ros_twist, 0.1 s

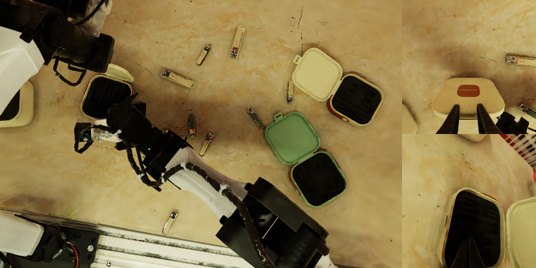R 301 229 28, 40 69 -60, 82 1 57, 0. L 389 245 141, 24 -3 -97, -14 -99 -1, 20. Camera 150 0 767, 18 3 -98, 16 -99 0

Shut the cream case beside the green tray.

right_twist: {linear: {x: 0.000, y: 0.000, z: 0.000}, angular: {x: 0.02, y: -0.02, z: 0.01}}
right_gripper: {position: 0.000}
left_twist: {linear: {x: -0.028, y: 0.002, z: -0.007}, angular: {x: 0.00, y: 0.00, z: 0.00}}
left_gripper: {position: 0.017}
